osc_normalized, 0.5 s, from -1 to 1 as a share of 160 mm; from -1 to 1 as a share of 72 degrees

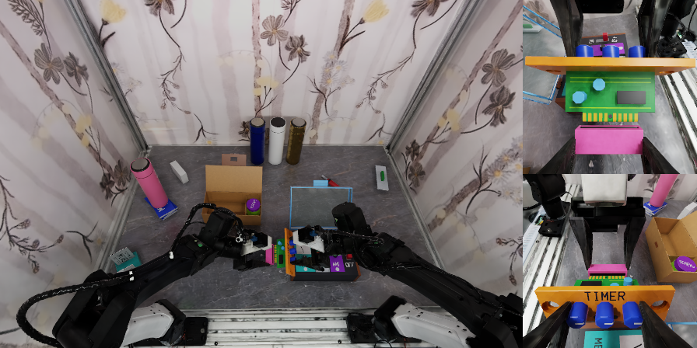R 175 -48 168, 7 85 -52, 100 -3 9, 66. L 183 36 126, 2 -87 -50, -99 3 -10, 59. Camera -116 62 882, 62 -2 -78, -1 -100 1

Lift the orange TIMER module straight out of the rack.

[0.005, -0.002, 0.002, -0.001, -0.002, -0.001, -0.09, -0.011, -0.052, 0.024, -0.034, 0.005, -0.002, 0.05]
